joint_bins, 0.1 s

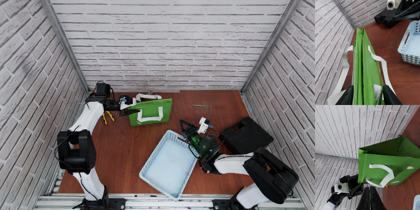R joints 38 90 25 68 6 82, 344 -64 197, 85 52 5, 12 -9 -99, 0. L joints 2 105 86 -40 64 84, 421 164 224, 25 -90 -37, -90 -7 -43, 42. Camera -103 59 886, 63 0 -78, 1 -100 1

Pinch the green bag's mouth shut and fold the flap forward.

128 128 128 128 128 128 0 127 128 133 122 122 122 135
